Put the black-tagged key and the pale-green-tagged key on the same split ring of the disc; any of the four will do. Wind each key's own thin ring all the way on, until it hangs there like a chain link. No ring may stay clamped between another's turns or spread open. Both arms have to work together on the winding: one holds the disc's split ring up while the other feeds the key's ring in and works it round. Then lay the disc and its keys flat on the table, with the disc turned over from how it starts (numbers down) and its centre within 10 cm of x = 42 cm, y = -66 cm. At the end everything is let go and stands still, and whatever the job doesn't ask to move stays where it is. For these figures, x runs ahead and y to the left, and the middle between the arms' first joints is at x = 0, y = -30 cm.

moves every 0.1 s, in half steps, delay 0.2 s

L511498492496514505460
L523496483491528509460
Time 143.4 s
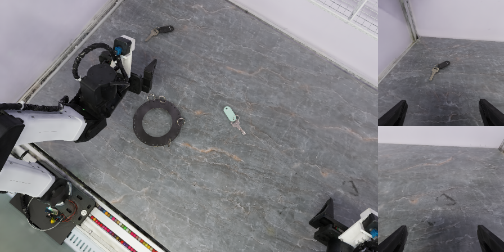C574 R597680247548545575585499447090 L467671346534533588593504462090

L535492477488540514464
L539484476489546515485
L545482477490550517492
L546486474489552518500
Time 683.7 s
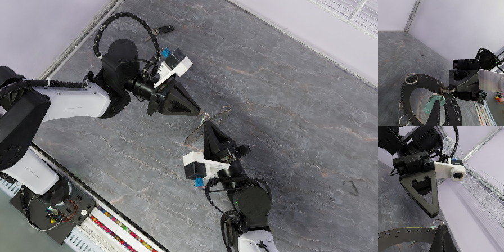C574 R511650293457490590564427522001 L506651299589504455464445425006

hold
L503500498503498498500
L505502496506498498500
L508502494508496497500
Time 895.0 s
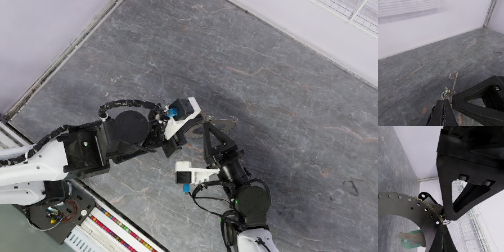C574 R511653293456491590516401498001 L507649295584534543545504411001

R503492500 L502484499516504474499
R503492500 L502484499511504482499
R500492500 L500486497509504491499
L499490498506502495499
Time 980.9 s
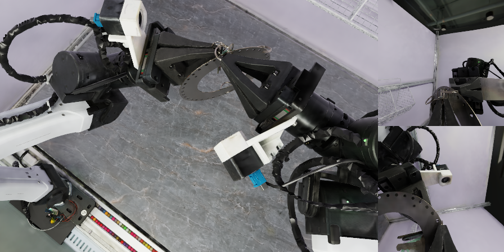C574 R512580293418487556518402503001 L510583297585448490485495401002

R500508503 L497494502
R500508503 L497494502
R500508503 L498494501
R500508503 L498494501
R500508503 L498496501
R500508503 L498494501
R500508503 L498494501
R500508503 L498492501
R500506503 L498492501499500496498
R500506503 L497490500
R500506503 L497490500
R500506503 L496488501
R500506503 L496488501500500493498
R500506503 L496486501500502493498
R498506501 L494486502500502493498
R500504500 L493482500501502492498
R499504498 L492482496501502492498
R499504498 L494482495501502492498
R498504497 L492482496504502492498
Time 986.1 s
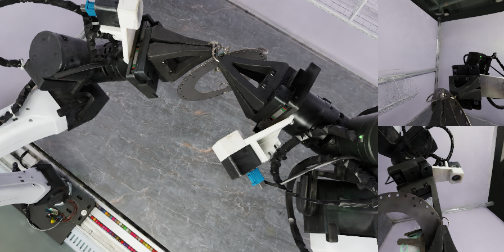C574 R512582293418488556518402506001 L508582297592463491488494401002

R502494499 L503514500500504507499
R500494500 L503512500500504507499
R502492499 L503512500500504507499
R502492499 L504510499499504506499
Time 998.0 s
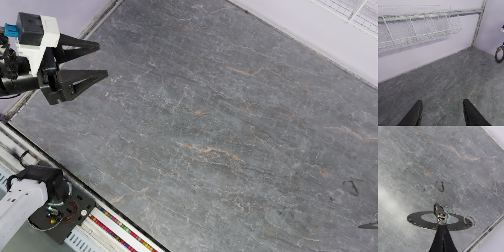C574 R614645242489586549597499523001 L463611309592522533534499406050

R495496504
R497498502
hold
hold
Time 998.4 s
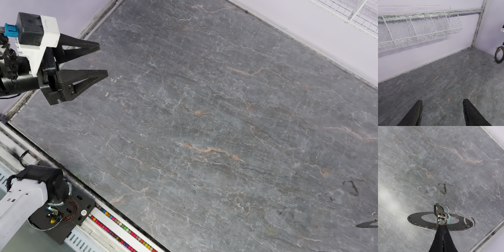C574 R613645243487585551597500524001 L463611309592522533534499406050

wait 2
R496510505
R494522512
R491536521
R491542531497500500499
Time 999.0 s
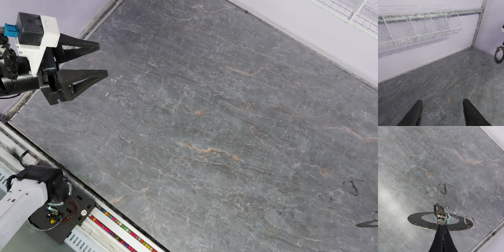C574 R613645243486585551597501524001 L463611309592522533534499406050

R488534548
R491528559498502494499
R490532567494504495499
R492538573489506495499
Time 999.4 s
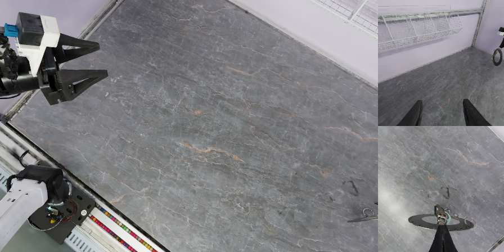C574 R610650248485585550597502526001 L463611309592522533534499406050

R494542576485506496499
R501534579484508492499
R502526578485508489499
R502526573486508488499
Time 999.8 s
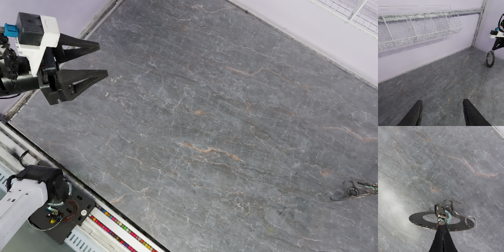C574 R605654258482586548596504528001 L463611309592522533534499406050

R501536569485508489499
R500548562480510490499
R502560553479510491499
R503568545476510491499
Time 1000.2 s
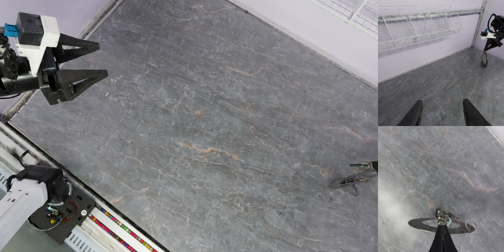C574 R602656273485588544596502528001 L463611309592522533534499406050

R505566531476508491499
R508556524477508489499
R511546502480508490499
R515542484480506490499
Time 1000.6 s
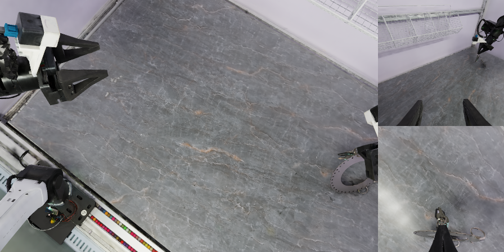C574 R601665282487592537596503527001 L463611309592522533534499406050

R520542463480506490499
R521550450477504489499
R522554439477504489499
R531536440482502486499
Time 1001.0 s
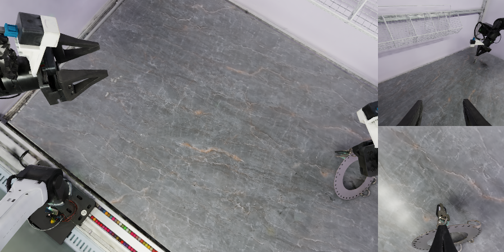C574 R600671281488594531596504526001 L463611309592522533534499406050

R532510459493502483499
R532500469494500482499
R527502473494498482499
R523504473493498483499
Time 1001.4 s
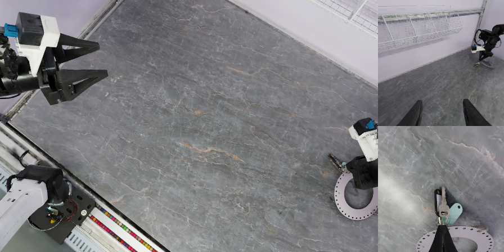C574 R602680273487597522597507524001 L463611309592522533534499406050

R522508472491500484499
R523504473494500485499
R522502476494500485499
R522498479494500485499
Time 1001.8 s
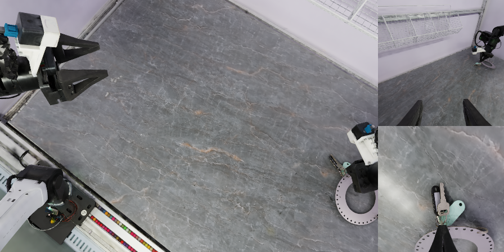C574 R603683271489598519597506525001 L463611309592522533534499406050

R521498482495500486499
R519500481495500486499
R516504481493500488499
R517500483496500488499
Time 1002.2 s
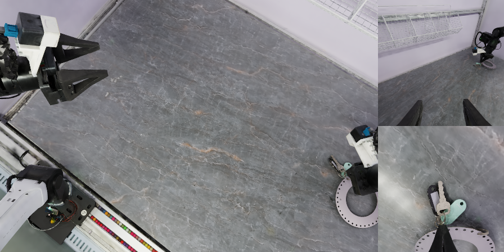C574 R603684270490598518597505525001 L463611309592522533534499406050

R518494487496500488499
R515492487496500488499
R515490487496500488499
R515490487496500488499
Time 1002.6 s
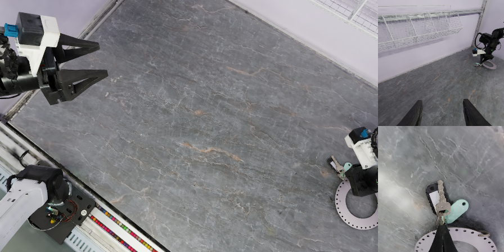C574 R604686269491598517597505525002 L463611309592522533534499406050

R515490487496500488499
R512490489497500490499
R510490493500500493499
R505494496
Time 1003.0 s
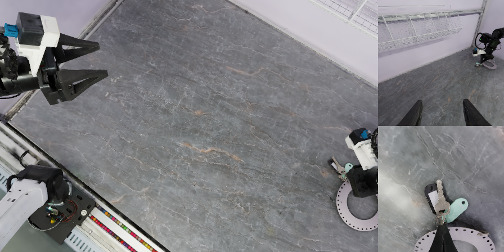C574 R605686268493599516597502525002 L463611309592522533534499406050

hold
hold
hold
hold
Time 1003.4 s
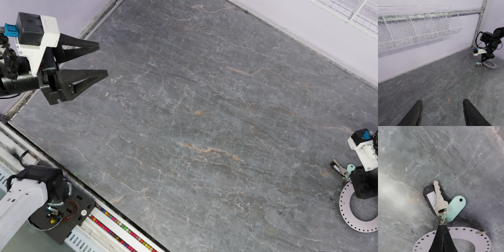C574 R606684267496599516597500525002 L463611309592522533534499406050

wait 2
R498506501
R500512503
R500512503
R498514504
R498518504
R498518504
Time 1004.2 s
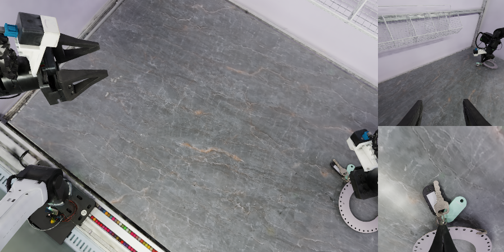C574 R606685267496599516597500525002 L463611309592522533534499406050

R499518506
R498516504
R497516502
R497514502
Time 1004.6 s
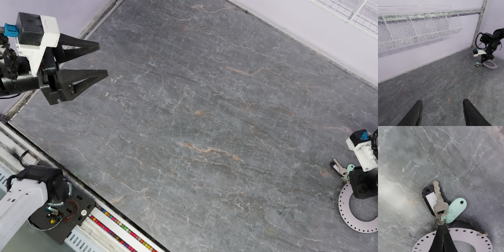C574 R606686268497599517597499525002 L463611309592522533534499406050

R496514501
R496514501
R496514501
R496512501
R496512501
R496512501
R496512501
R496512501
R496512501
R497510500
R497506500
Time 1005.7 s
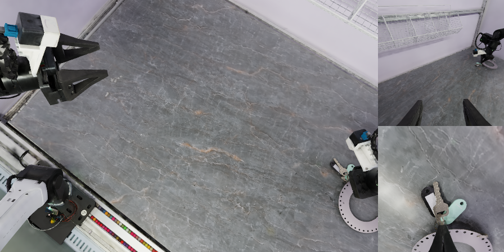C574 R606687268497599517597499525002 L463611309592522533534499406050

hold
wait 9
R500500500498500501515
R500500500498500501515
R500500500500500500512
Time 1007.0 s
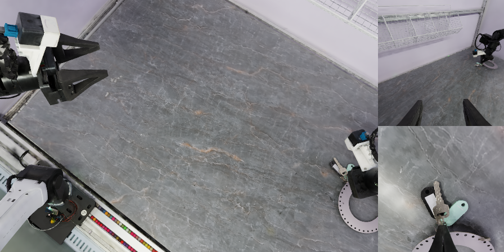C574 R606688268496599516597500525003 L463611309592522533534499406050

R504492502
R505486504
R504488505
R504484505
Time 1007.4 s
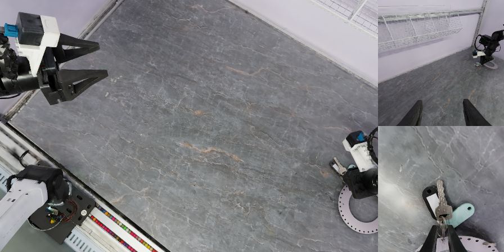C574 R605690267495599515597502525016 L463611309592522533534499406050

R504480505
R505466504
R504452502
R504434495510500500509
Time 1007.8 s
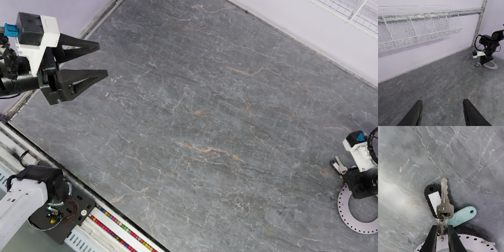C574 R605689267495599515597501525016 L463611309592522533534499406050

R504420485517500503509
R506404468522500503520
R511392455528500504516
R509402441528498504518
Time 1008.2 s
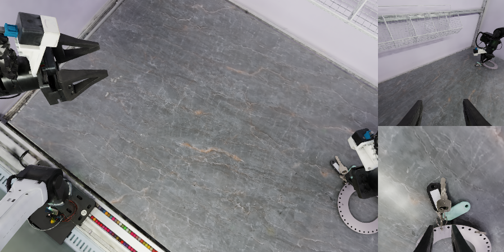C574 R606683267494598519597501524028 L463611309592522533534499406050

R505416439528496507510
R500438446525494507506
R499452454523492508500
R493470473516492505500
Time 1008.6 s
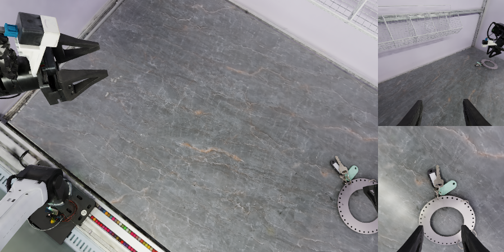C574 R609669260494595531598500521049 L463611309592522533534499406050

R490480490511492502500
R488488497507492500500
R489490498506494501500
R490488497504496499500
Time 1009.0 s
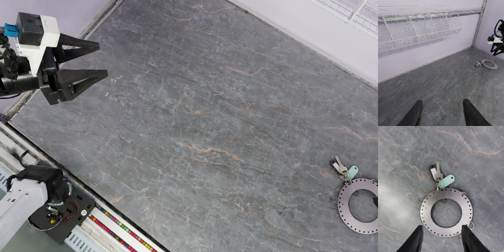C574 R611665254490592538598501522050 L463611309592522533534499406050

R492488499504496499500
R492488499
R497492500
hold
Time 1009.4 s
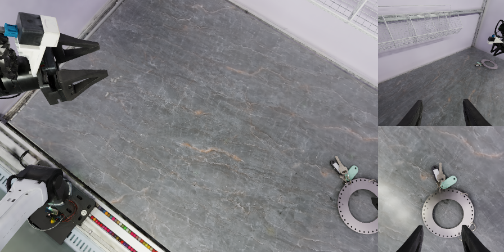C574 R610664254489592539597501523050 L463611309592522533534499406050

hold
hold
hold
hold
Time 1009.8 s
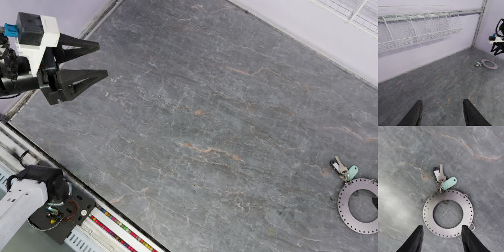C574 R609663254489591540597501524050 L463611309592522533534499406050

R522516499496500498460
R543530498492500499460
R543556491486500495476
R540582480481502494500
R526600468476502495500
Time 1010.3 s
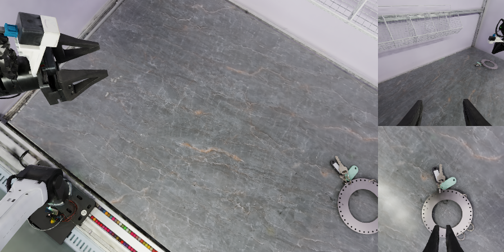C574 R610663254489591540597500525011 L463611309592522533534499406050

R525608467475502493500
R529608469474502492500
R532604469475502489500
R532590472476500488500
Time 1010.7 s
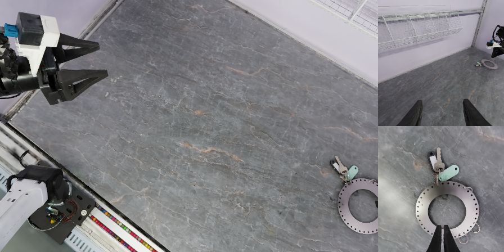C574 R612675251489594532597502525005 L463611309592522533534499406050

R527580473479500488500
R526566474484502492500
R523556473488502494500
R523546471489502495500
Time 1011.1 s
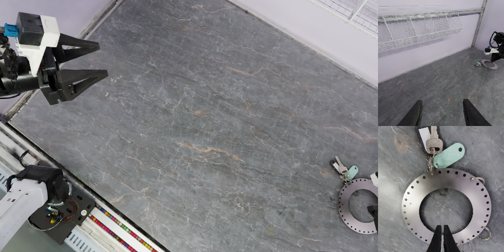C574 R614686247492597524597501525005 L463611309592522533534499406050

R524540468490502497500
R521534465490500497500
R517530463490500497500
R516526461492500499500
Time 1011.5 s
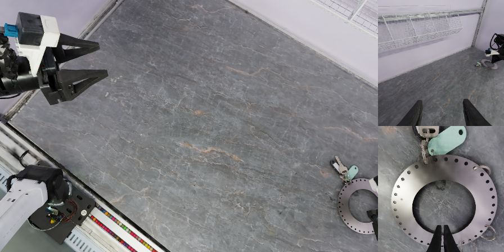C574 R616689244494597523597500525005 L463611309592522533534499406050

R516520461493500498500
R516514471495500496500
R516510474495500496500
R515504477496500495500
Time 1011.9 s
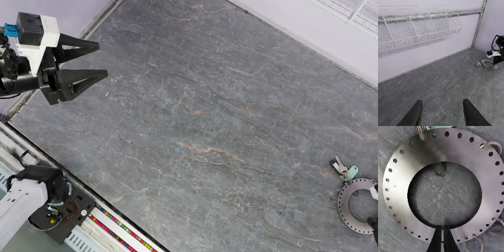C574 R617692240493597521597502524005 L463611309592522533534499406050

R517502475496500495500
R514502472496500495500
R514500472496500495500
R512498476496500495500
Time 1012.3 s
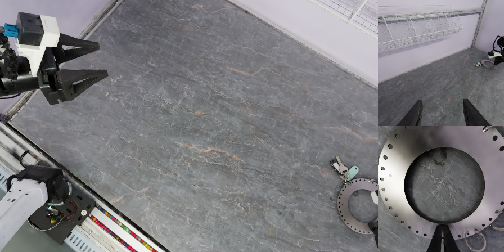C574 R618693237493597521597502525005 L463611309592522533534499406050

R513498481496500495500
R511498485496500495500
R509498486496500495500
R509498489495500496500
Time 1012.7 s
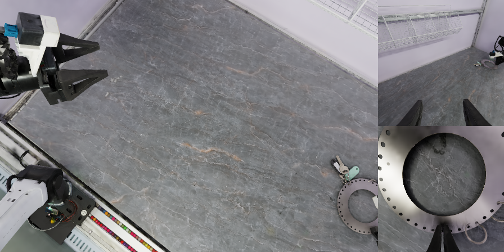C574 R619693235493597521597502525005 L463611309592522533534499406050

R510498490496502495500
R510498490496502495500
R510498490496502495500
R509498491495502496500
R507500492
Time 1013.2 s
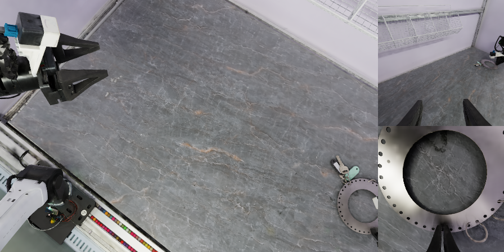C574 R619693234493597521597502525005 L463611309592522533534499406050

R504500495
hold
hold
hold
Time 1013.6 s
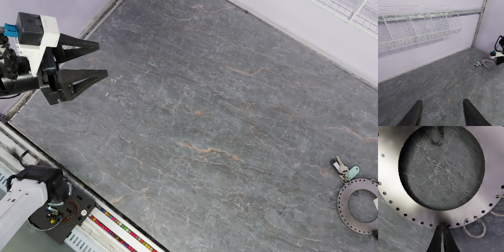C574 R620693233495598519597500525005 L463611309592522533534499406050

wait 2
R501488502
R501478502
R500456507506500501525
R499438513510500500525
R495418524514500502540
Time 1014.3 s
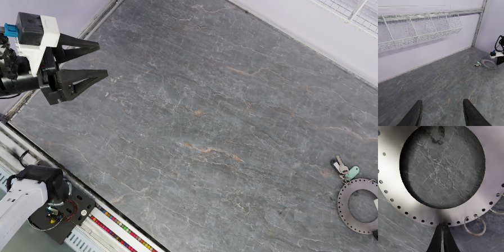C574 R620692233494598519597501525005 L463611309592522533534499406050

R489408535519500506531
R481406551521498509528
R470408561524498512512
R465416568522498513505
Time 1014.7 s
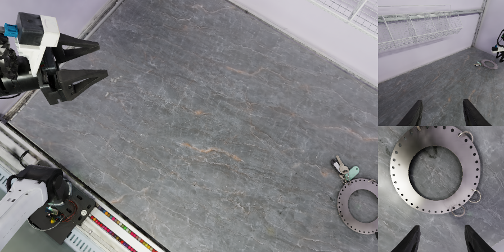C574 R621680235497597524597498524061 L463611309592522533534499406050

R462420573523498515500
R462432570522500513500
R466446565519500513500
R471470546514500512500
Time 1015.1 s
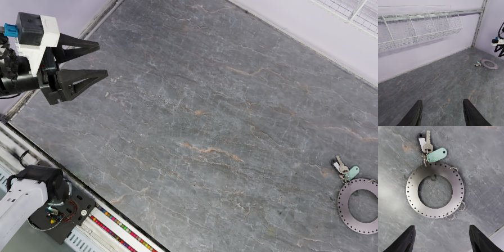C574 R620667244495594533597497525070 L463611309592522533534499406050

R480486530510500510500
R487498519507500510500
R489502515506500508500
R490500517505500506500
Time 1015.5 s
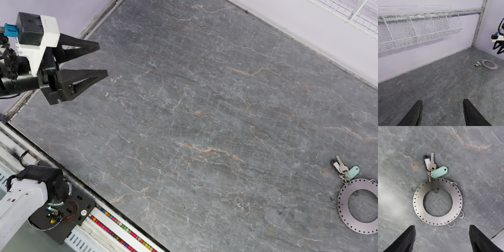C574 R617662249493592538597498524070 L463611309592522533534499406050

R492500516505500506500
R493502515504500505500
R495502514
R499506508
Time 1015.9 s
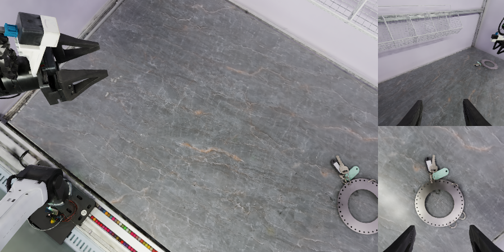C574 R616661249491592539597499524070 L463611309592522533534499406050

R501508504
R501508502
R502506499
R502504499
